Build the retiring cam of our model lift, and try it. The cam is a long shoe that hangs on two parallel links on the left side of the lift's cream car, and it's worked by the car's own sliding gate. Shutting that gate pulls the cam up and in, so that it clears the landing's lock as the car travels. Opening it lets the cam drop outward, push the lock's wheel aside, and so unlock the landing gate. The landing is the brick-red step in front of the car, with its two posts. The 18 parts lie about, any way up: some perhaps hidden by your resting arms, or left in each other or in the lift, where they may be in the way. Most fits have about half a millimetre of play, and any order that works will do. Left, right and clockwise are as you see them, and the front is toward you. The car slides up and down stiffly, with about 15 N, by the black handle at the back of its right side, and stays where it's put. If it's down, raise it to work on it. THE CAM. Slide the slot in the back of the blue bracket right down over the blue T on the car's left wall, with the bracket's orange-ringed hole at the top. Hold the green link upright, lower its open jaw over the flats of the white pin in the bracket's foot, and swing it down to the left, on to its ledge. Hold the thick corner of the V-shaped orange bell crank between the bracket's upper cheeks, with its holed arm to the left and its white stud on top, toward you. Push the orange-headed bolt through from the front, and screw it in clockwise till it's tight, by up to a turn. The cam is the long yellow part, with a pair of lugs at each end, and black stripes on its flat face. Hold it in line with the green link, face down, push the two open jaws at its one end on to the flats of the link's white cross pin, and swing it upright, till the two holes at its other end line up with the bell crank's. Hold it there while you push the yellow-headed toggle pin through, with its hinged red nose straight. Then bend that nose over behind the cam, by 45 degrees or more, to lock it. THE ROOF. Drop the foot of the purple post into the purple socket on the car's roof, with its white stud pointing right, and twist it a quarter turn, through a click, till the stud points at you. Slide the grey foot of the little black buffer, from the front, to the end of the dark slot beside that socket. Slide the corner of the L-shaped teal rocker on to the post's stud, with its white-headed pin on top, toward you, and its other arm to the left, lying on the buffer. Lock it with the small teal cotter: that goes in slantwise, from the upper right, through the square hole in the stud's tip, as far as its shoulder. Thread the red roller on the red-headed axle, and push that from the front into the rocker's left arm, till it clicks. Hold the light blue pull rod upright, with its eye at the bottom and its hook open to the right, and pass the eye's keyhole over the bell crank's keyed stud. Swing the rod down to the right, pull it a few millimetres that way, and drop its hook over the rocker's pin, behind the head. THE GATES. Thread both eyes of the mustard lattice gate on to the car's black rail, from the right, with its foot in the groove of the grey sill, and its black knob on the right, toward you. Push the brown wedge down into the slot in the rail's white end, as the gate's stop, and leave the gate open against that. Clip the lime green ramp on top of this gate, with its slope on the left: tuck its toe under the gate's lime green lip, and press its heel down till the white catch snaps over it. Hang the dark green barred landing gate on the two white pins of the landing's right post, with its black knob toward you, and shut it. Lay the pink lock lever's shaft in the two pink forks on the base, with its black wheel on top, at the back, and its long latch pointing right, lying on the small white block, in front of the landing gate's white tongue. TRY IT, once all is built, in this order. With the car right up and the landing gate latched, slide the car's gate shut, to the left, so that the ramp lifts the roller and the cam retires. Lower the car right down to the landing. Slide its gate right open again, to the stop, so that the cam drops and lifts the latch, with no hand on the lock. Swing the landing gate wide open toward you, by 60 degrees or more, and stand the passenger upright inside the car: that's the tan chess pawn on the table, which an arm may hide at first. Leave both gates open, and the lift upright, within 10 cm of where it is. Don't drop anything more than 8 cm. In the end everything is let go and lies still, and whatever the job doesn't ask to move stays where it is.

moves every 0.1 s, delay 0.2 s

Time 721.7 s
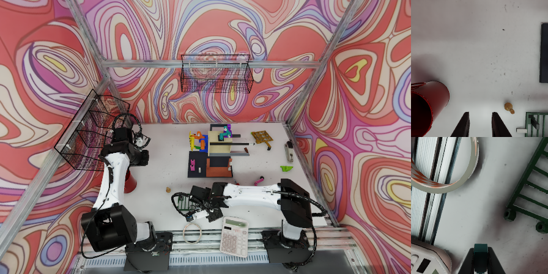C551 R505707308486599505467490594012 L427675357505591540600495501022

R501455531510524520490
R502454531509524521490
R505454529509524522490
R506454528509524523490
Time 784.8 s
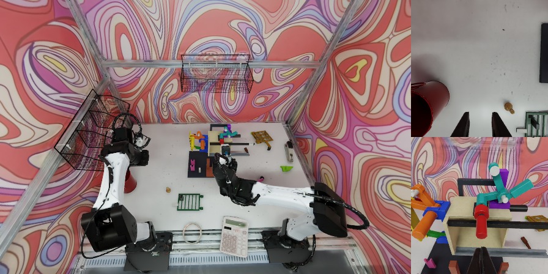C551 R521659360499515599600498501000 L427675357505591540600495501022

R501498497
R501499497
R501499498
hold
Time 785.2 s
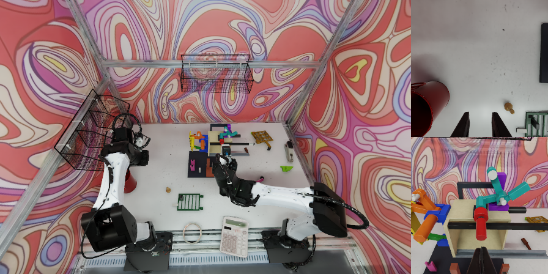C551 R521658359500513599600499500000 L427675357505591540600495501022

hold
hold
hold
R500500506
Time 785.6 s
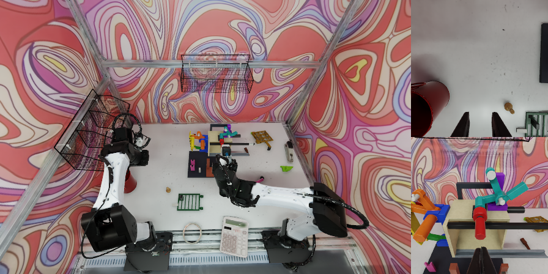C551 R521658359501513599600499499000 L427675357505591540600495501022

R500499512
R500499516
R498499518
R497497514
R495494512
R495491512500498502500
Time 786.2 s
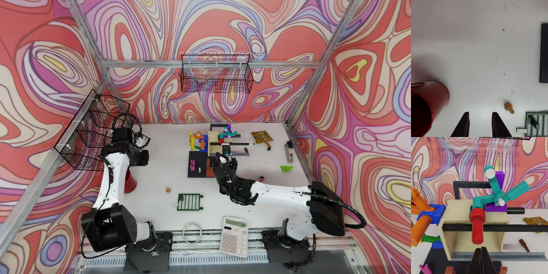C551 R522660362502513599600497498000 L427675357505591540600495501022

R495491514500498502500
R496492514
R496494514
R496495515
